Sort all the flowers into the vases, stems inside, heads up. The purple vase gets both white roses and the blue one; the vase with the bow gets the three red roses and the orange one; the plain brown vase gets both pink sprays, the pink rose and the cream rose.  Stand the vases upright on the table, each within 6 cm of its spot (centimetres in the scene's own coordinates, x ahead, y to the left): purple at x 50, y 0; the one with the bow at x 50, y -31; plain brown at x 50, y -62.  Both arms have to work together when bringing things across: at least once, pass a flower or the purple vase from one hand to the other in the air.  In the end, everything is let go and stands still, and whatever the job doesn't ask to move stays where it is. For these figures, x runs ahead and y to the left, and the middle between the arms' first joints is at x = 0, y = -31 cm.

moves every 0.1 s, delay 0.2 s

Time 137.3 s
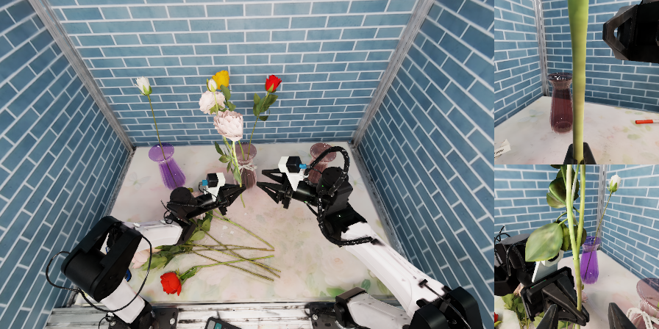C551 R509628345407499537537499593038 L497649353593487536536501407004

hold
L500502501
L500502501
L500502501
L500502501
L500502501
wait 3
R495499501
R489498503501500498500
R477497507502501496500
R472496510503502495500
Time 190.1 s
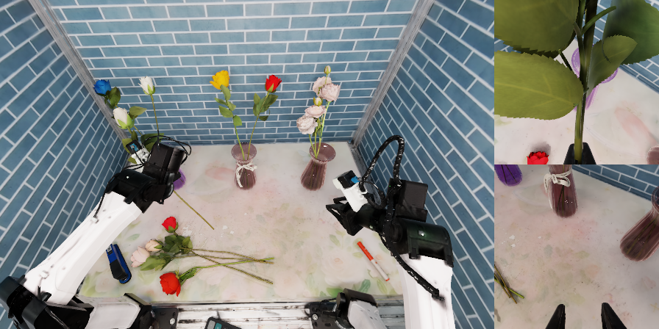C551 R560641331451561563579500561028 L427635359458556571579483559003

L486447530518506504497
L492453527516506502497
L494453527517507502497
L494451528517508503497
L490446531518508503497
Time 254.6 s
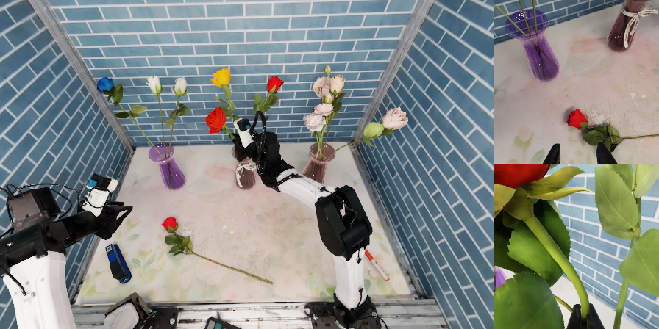C551 R485641404431505572572496569004 L414637329533561572591500458029

R499499499500499499530
R499499499500499499530
R499499499500499499521
hold
hold
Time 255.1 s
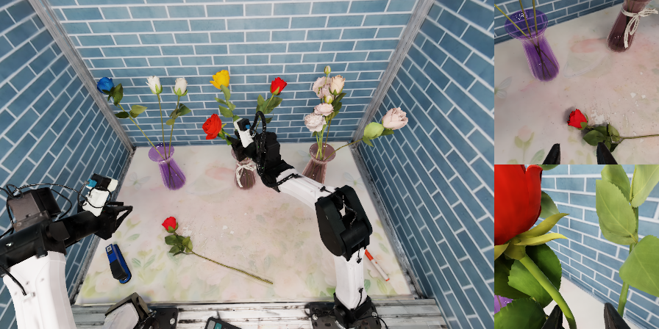C551 R485641404431504572572496569032 L414637329533561572591500458029

hold
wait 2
R504499494
R509498488
R518497476
R525493465499499499500
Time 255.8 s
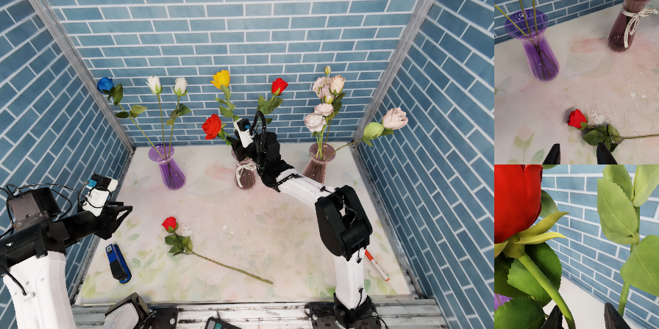C551 R485641404431505572572495569032 L414637329533561572591500458029

R522482468
R508482468501498498500
R495494466497496493500
R484515464490495488500
R475527463486494485500
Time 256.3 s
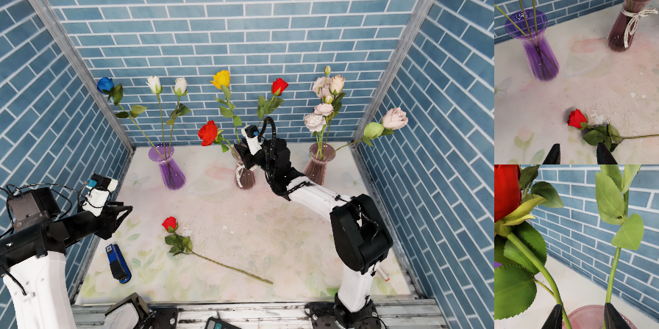C551 R492642395431509572572495569032 L414637329533561572591500458029

R478527470487496486500
R482525473487497485500
R484519474488498485500
R486512477491498487500
R484516473490498486500
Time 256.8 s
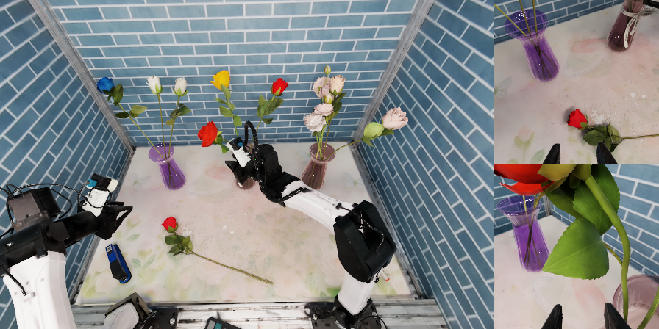C551 R483651382429531563565495576032 L414637329533561572591500458029

R485523471488498484500
R489521476490498486500
R488525473489498484495
R489533472487498482495
R490532475488498484500
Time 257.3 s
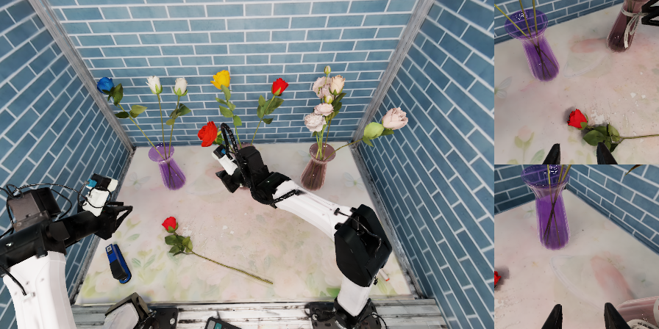C551 R476654371431548555559494580032 L414637329533561572591500458029

R490535471487497483500
R492537468486497481500
R494532473488498483500
R494533468488497482500
R496535465487497481500
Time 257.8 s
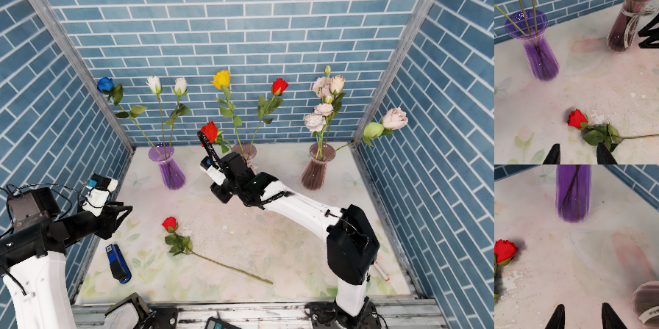C551 R470662361438565544553494584028 L414637329533561572591500458029

R498532469488498482500
R498533464488498482500
R500535462487498481500
R501532465488498482500
R502533462488498481500
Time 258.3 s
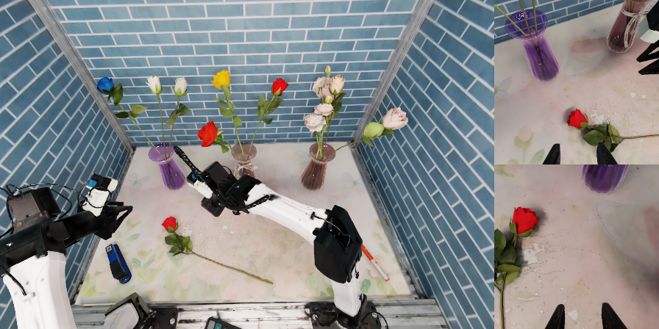C551 R465670349449580532547495588028 L414637329533561572591500458029

R505534460488498480500
R506532462488498480500
R506533459488498480500
R508534458488498479500
R511533458489498479500
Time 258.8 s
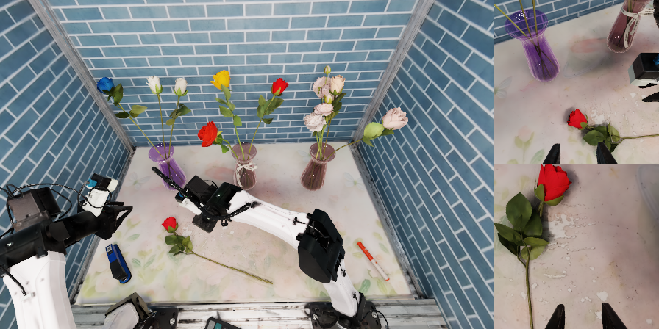C551 R462678336462590519540497592028 L414637329533561572591500458029

R511530461489498480500
R513527466491499482500
R514523471492500484500
R515521475493500485500
R514518478494500486500
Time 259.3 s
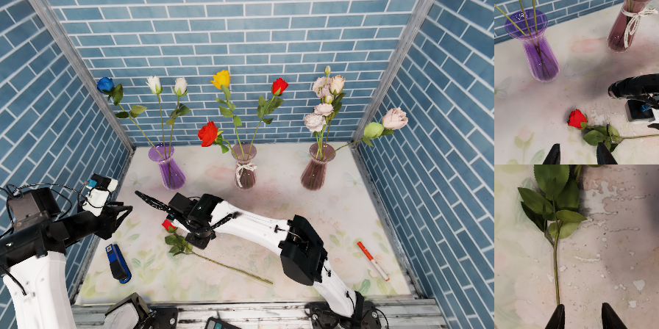C551 R460686323476597509535500594028 L414637329533561572591500458029

R513516481494500488500
R513515483495500489500
R513515484495500489500
R512515483495500489500
R512515483495500489500
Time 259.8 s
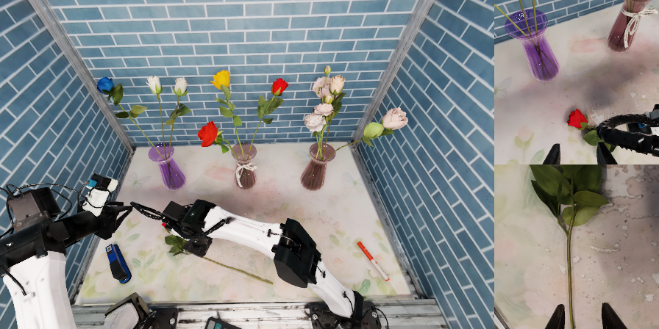C551 R461689318483598504534502594028 L414637329533561572591500458029

R512514484495500490500
R513512487496500491500
R513511489496500492500
R512510490496500492500
R512510490496500492500
